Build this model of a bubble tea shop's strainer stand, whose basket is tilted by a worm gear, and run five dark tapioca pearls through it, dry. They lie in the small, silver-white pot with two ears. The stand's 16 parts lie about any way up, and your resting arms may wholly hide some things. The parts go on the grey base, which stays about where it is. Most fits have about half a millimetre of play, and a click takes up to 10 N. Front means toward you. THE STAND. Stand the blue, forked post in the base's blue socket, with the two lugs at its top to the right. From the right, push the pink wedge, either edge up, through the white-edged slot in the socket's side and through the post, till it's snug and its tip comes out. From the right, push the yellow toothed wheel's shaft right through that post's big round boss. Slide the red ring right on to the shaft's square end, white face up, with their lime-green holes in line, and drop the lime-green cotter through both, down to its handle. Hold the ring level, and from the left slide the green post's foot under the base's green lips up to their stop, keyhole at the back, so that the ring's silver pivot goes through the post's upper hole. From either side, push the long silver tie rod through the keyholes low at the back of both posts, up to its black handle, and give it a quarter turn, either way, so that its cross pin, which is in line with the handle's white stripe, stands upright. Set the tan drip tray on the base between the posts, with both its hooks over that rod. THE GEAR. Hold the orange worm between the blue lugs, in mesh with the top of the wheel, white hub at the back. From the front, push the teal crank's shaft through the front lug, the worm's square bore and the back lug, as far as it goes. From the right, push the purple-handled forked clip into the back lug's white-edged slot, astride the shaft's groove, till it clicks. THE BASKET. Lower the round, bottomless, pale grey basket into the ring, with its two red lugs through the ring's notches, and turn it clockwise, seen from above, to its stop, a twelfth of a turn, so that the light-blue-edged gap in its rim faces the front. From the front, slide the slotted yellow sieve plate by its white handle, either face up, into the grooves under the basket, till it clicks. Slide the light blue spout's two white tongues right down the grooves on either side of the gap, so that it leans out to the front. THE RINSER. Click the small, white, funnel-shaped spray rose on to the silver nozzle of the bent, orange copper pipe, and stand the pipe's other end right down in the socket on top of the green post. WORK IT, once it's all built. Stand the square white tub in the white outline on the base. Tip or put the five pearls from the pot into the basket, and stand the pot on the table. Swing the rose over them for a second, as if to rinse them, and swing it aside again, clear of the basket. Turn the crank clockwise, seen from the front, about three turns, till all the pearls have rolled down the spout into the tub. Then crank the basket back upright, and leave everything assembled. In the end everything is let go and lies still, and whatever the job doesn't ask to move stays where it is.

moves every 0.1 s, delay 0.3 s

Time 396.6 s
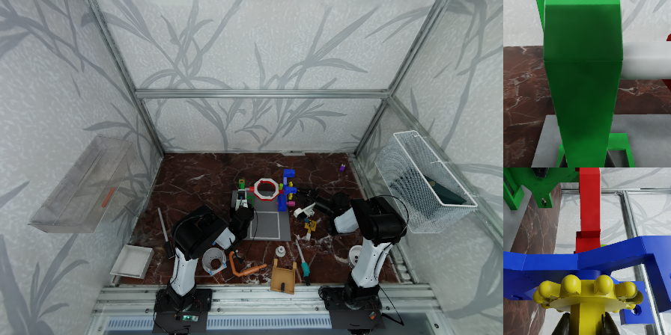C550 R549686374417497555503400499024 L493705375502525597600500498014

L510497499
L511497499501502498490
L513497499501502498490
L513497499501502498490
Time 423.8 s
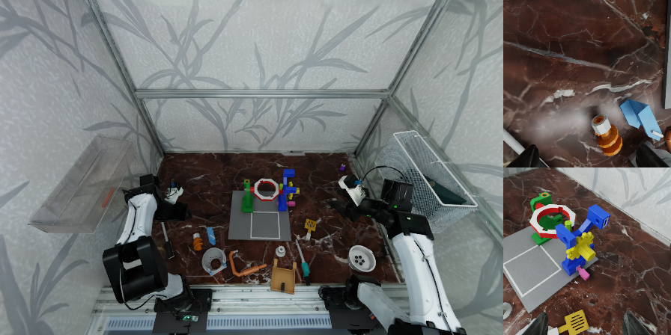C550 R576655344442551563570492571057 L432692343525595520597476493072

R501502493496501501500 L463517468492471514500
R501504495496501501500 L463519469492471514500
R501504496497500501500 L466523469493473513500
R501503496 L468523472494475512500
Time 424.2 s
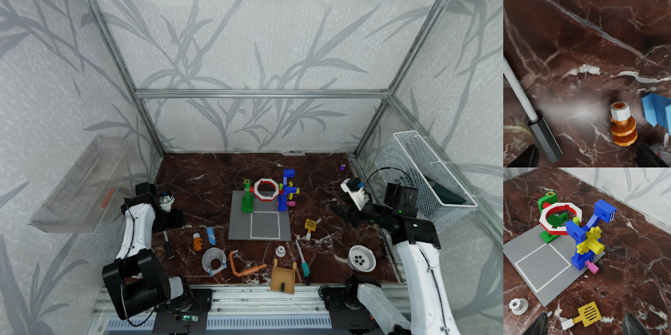C550 R575653339443553563573497569057 L426694335512598519597485516072

R500502497 L473518480495481509500
R499501498 L477518488496487507500
L480518493496491506500
L483519493496493505500
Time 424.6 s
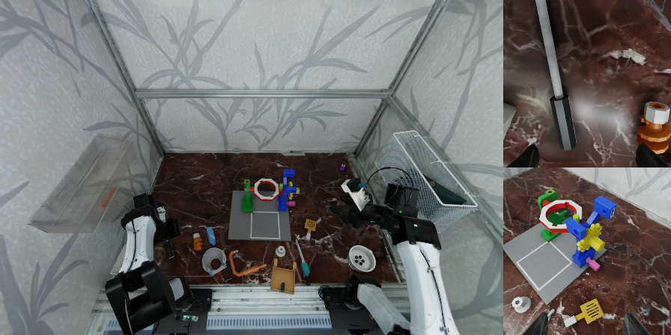C550 R576654338443554562573499568057 L420700326500599516592494538072

L486518493496494503500
L488516493495495502500
L489516492495496501500
L490516491494496501500
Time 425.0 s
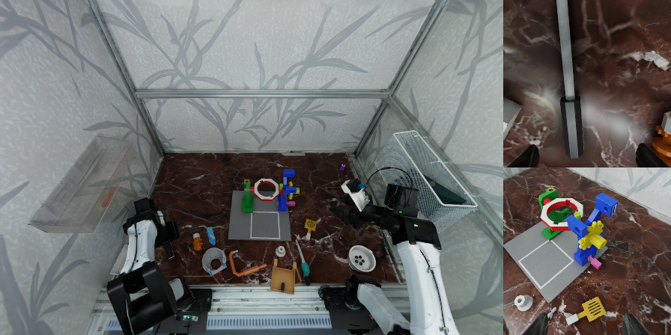C550 R575654338443555561573500568058 L418704325496599516590497543072

L491516491494496501500
L491516491494497500500
L491514491494497500500
L491512491494497501500
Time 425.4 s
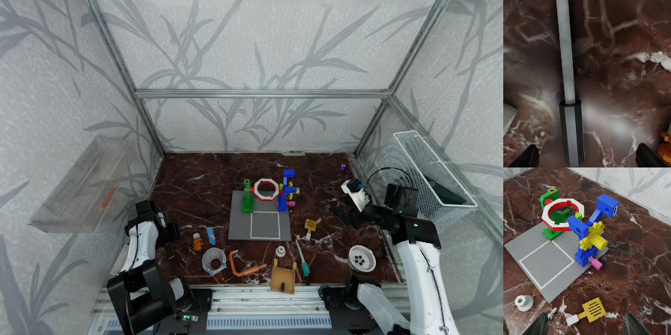C550 R575654338443555561573500569057 L418707325496599516590497544072

L491509492494497501500
L491508492494497501500
L491508492494497501500
L491508492495497501500
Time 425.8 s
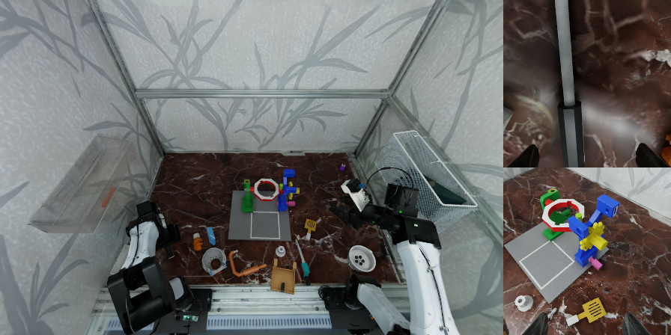C550 R575654338442555561573500569058 L418709324496599514590497544072

L492506493496497501500
L494503495497498502500
L497502497
L498501498
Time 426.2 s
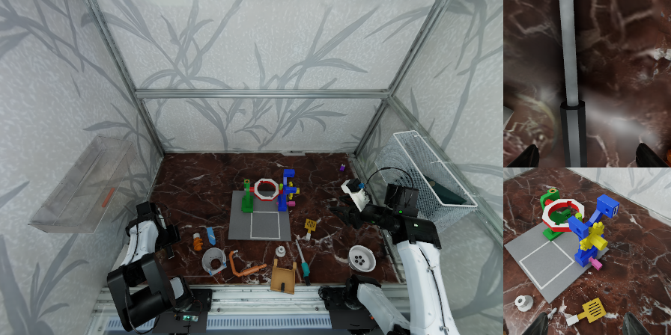C550 R575654338442555561573500569058 L418710323497599512589498546072

hold
hold
hold
L498506503501500498490
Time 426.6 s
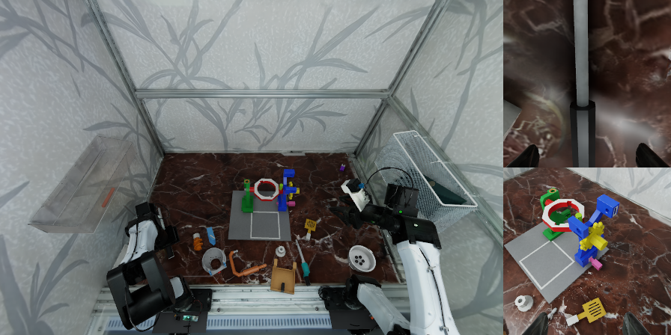C550 R575654338442555561573500569058 L416711322495599510588500547072

L496512506502500497490
L496511507502501497494
L499511506502501498500
L500509505502501500500
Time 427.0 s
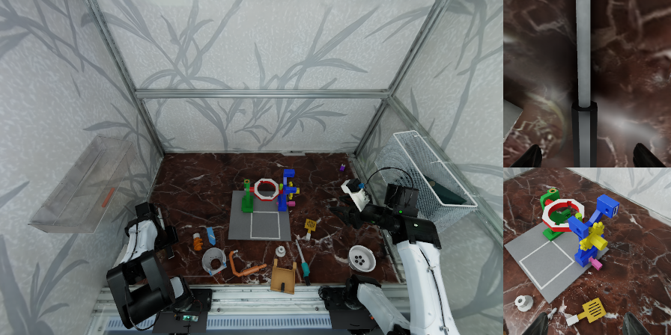C550 R575654338442555561573500569058 L416711322495599509588500547068

L501507504
L501508503
L501508505
L501509504
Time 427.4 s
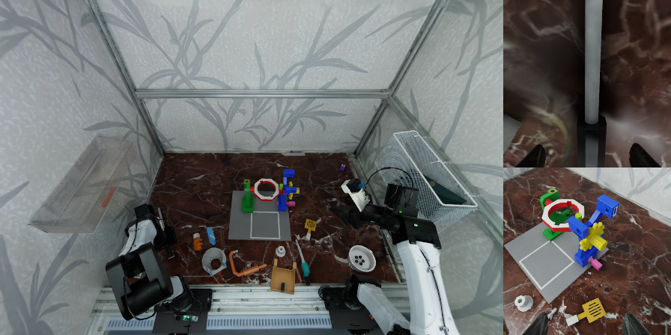C550 R575654338442554561573500569058 L414716323496600508588500548062

L502509502
L503508501501501498500
L504508500500500498500
L503506501
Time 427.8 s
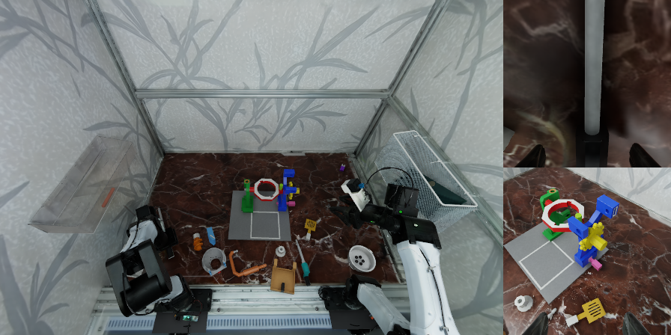C550 R575654338442554561573500569058 L414718323496600508588500548062

L503503501
L502501502
L502501502
L503501501
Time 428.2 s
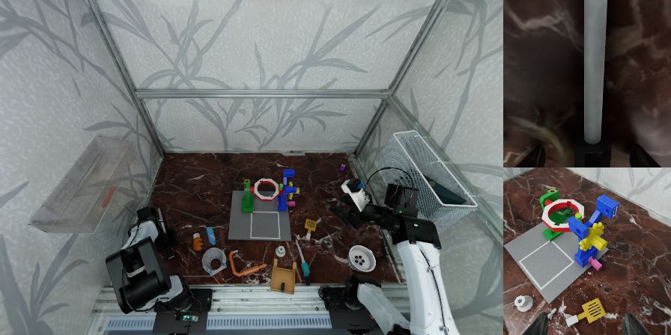C550 R575654338442554561573500569058 L415720322496600507588500548062

L503501501
L503501501
L502500501
L502500501
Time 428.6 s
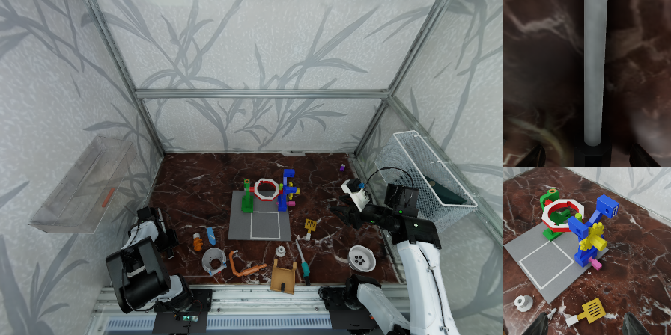C550 R575654338442554561573500569058 L414721323496600508588500548062

L502500501500500499460
L502500501500501499460
L502500501500500499460
L502500501500500499477
L502500501500500499479
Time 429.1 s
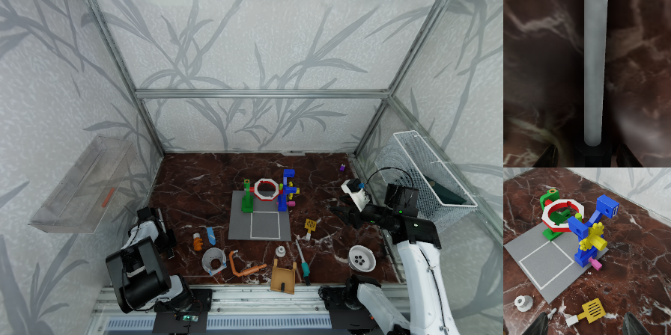C550 R575654338442554561573500569058 L414721323496600508588500548033

L502500500500500499479
L501500500500500499479
hold
hold
